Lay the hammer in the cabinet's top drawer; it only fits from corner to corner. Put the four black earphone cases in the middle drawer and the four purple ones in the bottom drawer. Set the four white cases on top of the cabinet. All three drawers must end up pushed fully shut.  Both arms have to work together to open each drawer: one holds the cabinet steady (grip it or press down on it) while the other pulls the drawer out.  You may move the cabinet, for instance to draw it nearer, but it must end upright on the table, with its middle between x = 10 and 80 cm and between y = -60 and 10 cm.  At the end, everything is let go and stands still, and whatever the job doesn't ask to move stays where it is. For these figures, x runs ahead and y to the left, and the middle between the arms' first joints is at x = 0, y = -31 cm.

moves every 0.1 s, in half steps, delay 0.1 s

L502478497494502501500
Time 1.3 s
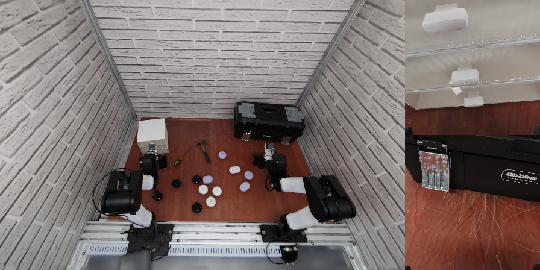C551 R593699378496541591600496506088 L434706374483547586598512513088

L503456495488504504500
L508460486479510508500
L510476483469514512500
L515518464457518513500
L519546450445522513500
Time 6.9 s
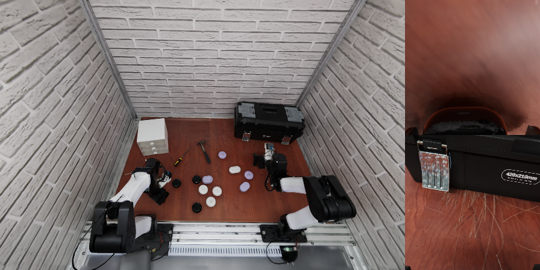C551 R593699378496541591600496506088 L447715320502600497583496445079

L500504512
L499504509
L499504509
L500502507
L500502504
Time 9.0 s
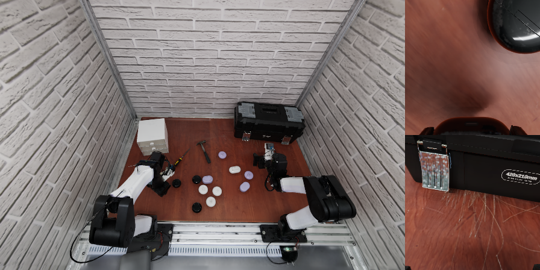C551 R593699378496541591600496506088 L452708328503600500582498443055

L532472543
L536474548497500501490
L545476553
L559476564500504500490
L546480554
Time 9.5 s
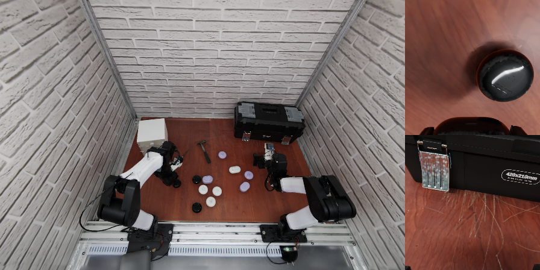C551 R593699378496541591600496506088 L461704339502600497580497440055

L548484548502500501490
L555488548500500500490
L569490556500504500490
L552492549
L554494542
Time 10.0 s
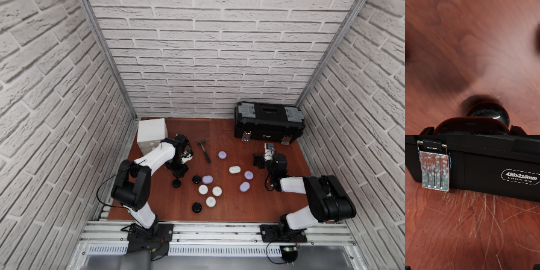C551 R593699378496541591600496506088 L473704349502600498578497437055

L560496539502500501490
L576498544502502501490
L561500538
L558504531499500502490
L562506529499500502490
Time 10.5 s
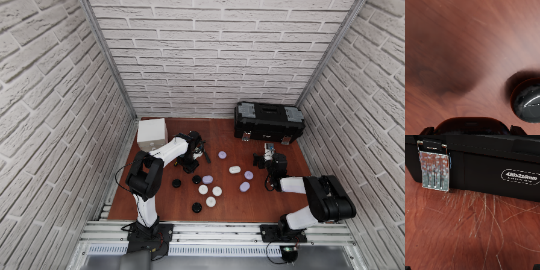C551 R593699378496541591600496506088 L486705355502600498576497435055

L573510533502502501490
L563510527502502501490
L546516524
L535518524502498501490
L530520523
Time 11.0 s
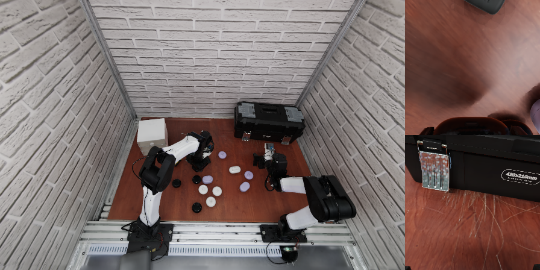C551 R593699378496541591600496506088 L498708359502600497574497433055

L529520522
L528514524503500499490
L524510526
L524508526
L521508523
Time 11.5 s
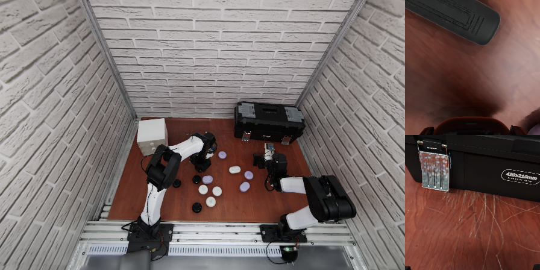C551 R593699378496541591600496506088 L502712361501600496574497433055

L521508520
L520510521
L518506520
L513502520
L510498518
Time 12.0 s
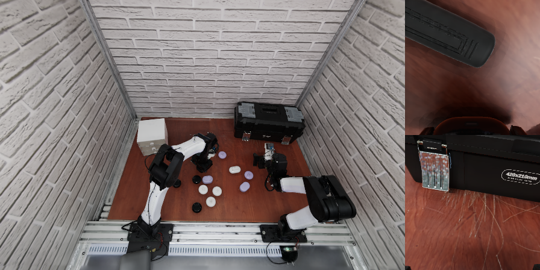C551 R593699378496541591600496506088 L504715362500600495574497433055

L510496518
L508498517
L508498517
L507498511
L503500507
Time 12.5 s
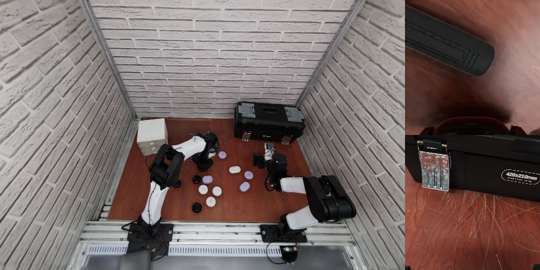C551 R593699378496541591600496506088 L505714363501600497574497433055

hold
hold
hold
L502500501502502501514
L502500501502502501512
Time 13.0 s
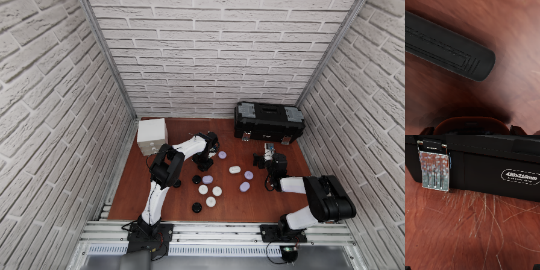C551 R593699378496541591600496506088 L505714363501600497574497433055

L499500502500502500511
hold
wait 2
L488468488
L480436476
L460408461500506500500
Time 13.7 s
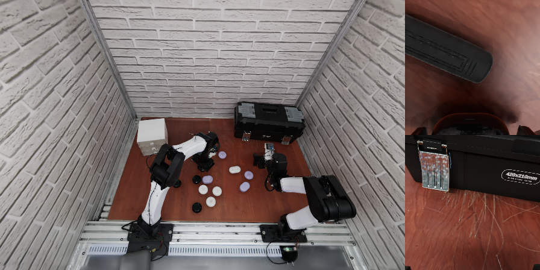C551 R593699378496541591600496506088 L506714363501600497574497433066

L445382452504510498500
L426400445504516498500
L408438439499522502500
L406476440495526504500
L409498437492530505500
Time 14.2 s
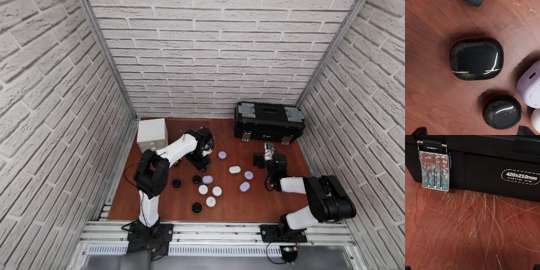C551 R593699378496541591600496506088 L496699356503600500569498428066

L417502440496532502500
L428498446501532498500
L449492464505526496500
L461494471505522496500
L469500474505520496500
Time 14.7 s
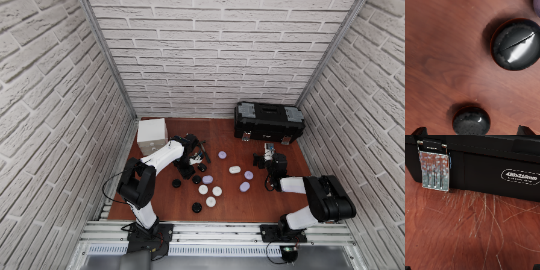C551 R593699378496541591600496506088 L481700346500600495557496418066

L467504470504518498500
L468502471504514498500
L474498477504512498500
L479498480504510498500
L481500481504510498500
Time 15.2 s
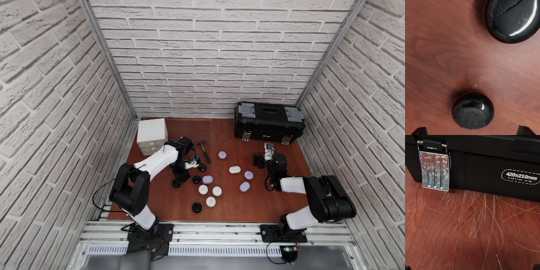C551 R593699378496541591600496506088 L476701342501600496550496413066

L482500480504508498500
L481500481502508497500
L483498482502506497500
L488498485
L491496488
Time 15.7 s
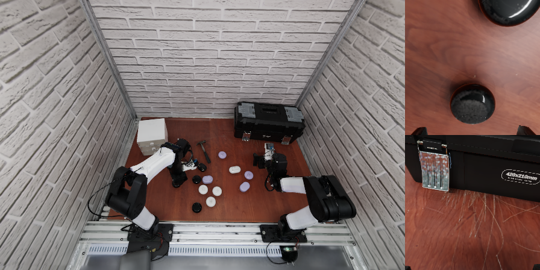C551 R593699378496541591600496506088 L473702340501600496546496411066

L495496490
L495496490
L495496490
L495496490
L496496491
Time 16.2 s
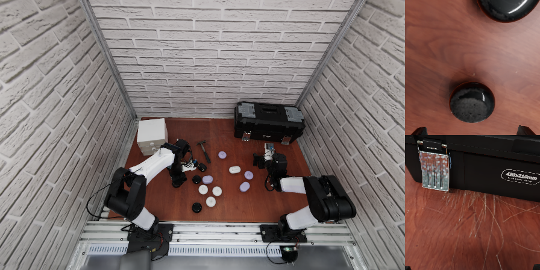C551 R593699378496541591600496506088 L473702340501600497545497411066

L497498493
L499500494
hold
hold
hold
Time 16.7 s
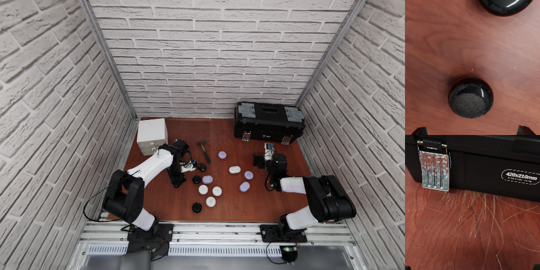C551 R593699378496541591600496506088 L472702339501600497545497411066

L500522500500500500507
L500540500500500500507
L499542502
L499540509
L502538513
L501540510
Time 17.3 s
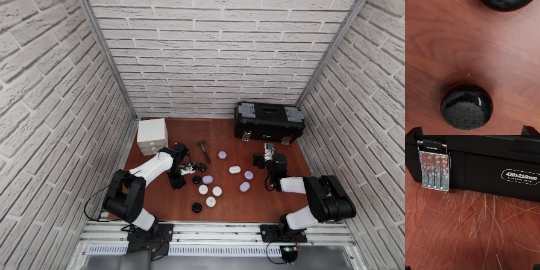C551 R593699378496541591600496506088 L472707338502600498545497411073

L502536508
L502532508
L500528507
L500528504
L500528504
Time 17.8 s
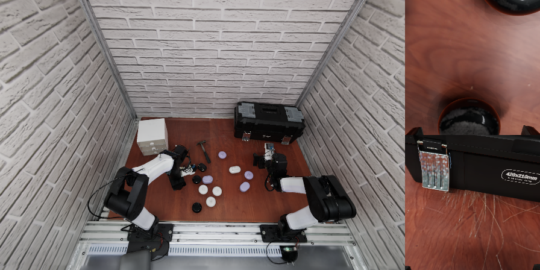C551 R593699378496541591600496506088 L472711338502600498545498411073

L500526504
L500520504
L501514503
L499512502
L500512500
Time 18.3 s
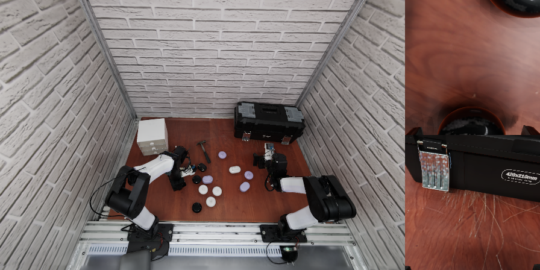C551 R593699378496541591600496506088 L471714339502600499545498411073

L500510500
L500506500
hold
hold
hold
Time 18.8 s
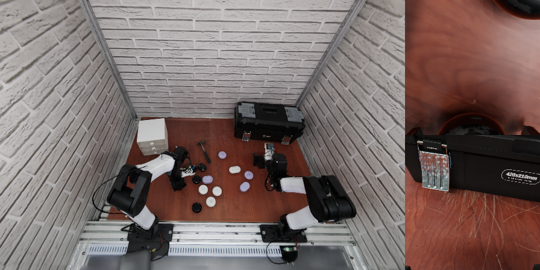C551 R593699378496541591600496506088 L471715339502600497545497411073

L500500500499500502460
L500500500499500502460
L500500500500500500460
L500498500500500500460
L500498500500500500460
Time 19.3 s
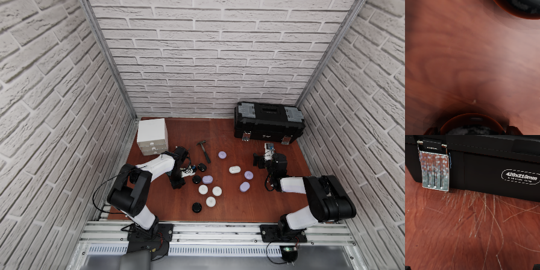C551 R593699378496541591600496506088 L471715339502600497545497411050

L500498500500500500460
L508474517500504500490
L518448535500508500490
L531442561500516500490
L538448572500524500490
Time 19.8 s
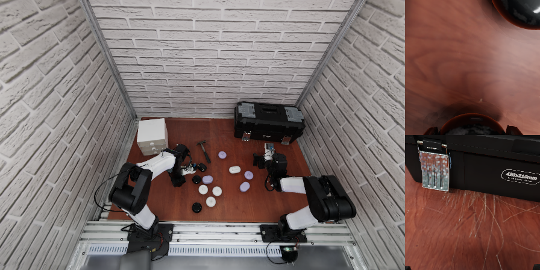C551 R593699378496541591600496506088 L473712343502600498544497410050

L533468558496526502490
L534482551495530504490
L536486555496534502490
L538488561497534501490
L538494564499534502490
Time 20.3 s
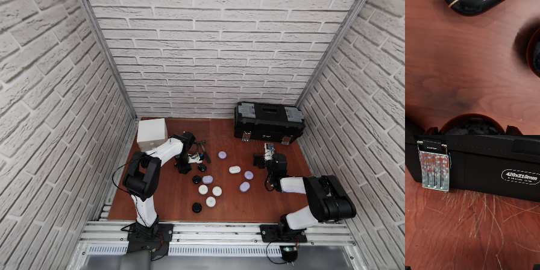C551 R593699378496541591600496506088 L481707358501600497530497405050

L539500559499534502490
L537502554499534502490
L527500536499526502490
L519506526497520501490
L515512518497516501490
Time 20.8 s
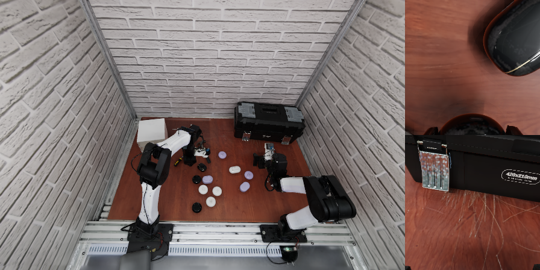C551 R593699378496541591600496506088 L488709370501600497513497401050

L513516520499512502490
L513516517499510502490
L515510518500508500490
L515506518503508499490
L514504516503508499490
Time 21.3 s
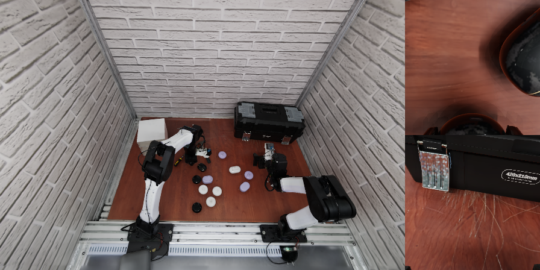C551 R593699378496541591600496506088 L490713374500600495507495400050

L514504516503508499490
L516506519503508499490
L515504518503506499490
L512500512
L509496508
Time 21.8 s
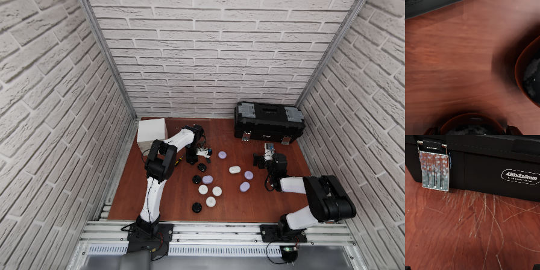C551 R593699378496541591600496506088 L491715375500600495505495400050

L507494507
L507494507
L507494507
L507494504
L503498502
hold
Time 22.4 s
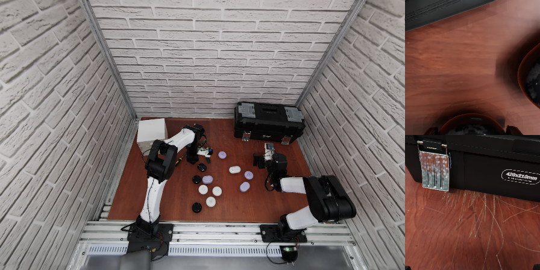C551 R593699378496541591600496506088 L492714376500600496503496400050

hold
hold
L500500500500500500524
L500500500500500500524
L500500500500500500521
hold
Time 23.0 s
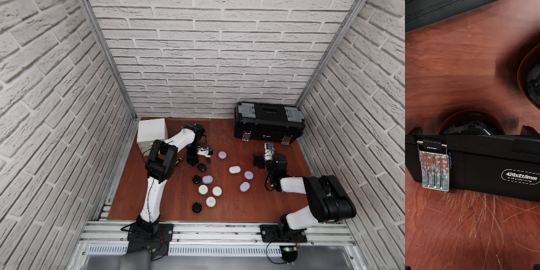C551 R593699378496541591600496506088 L492714376500600496503496400072

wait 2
L491464499504500498500
L485428498507500497500
L460394489520498494500
L438362483535496489500
L412358467546494486500
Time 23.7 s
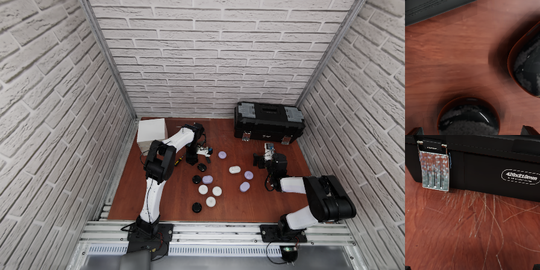C551 R593699378496541591600496506088 L490709375501600499502499400072

L404374465553494486500
L414414464550496491500
L428442468546498493500
L444456477541498495500
L443464474544498494500
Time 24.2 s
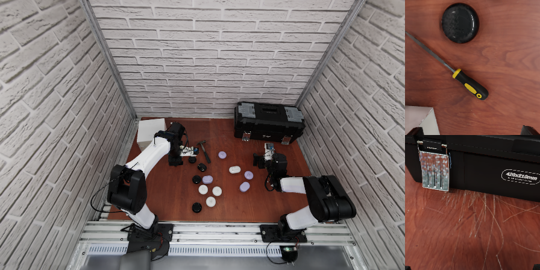C551 R593699378496541591600496506088 L472689364507597525507524403072

L441464471547496496500
L450470474544496497500
L452474494548496499500
L452482513554494500500
L446488542557492502500
